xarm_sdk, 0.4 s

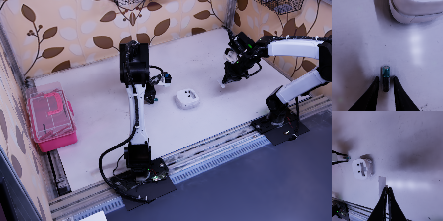R 217 -190 103, 40 29 -87, -16 -91 -38, 1. L 347 103 16, -6 -25 -97, -98 20 1, 28. Camera -621 516 950, 64 -33 -69, -45 -89 0
right.set_servo_cartesian([216.7, -189.9, 102.9, -156.5, -18.3, -17.7])
right.set_gripper_position(7)
left.set_servo_cartesian([346.8, 102.9, 15.6, 179.4, -14.8, -101.6])
left.set_gripper_position(256)

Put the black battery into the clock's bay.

right.set_servo_cartesian([216.8, -190.0, 102.8, -156.5, -18.3, -17.7])
right.set_gripper_position(0)
left.set_servo_cartesian([344.9, 105.6, 13.4, 178.9, -14.4, -101.6])
left.set_gripper_position(222)
